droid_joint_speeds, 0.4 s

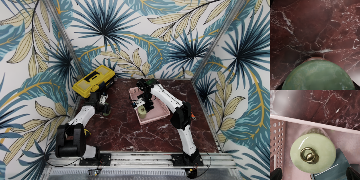R joints 37 128 127 -87 -7 -81, 333 -21 129, -7 11 -99, 88 48 -1, 89. L joints 1 84 51 -27 9 15, 348 288 79, 48 -13 -87, -27 -96 0, 79. Camera -97 59 880, 62 -1 -79, 0 -100 2

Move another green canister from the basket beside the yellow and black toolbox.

[0.00, 0.01, 0.00, -0.01, 0.00, 0.00, 0.00, 0.00, 0.00, 0.00, 0.00, -0.01, -0.02, 0.57]
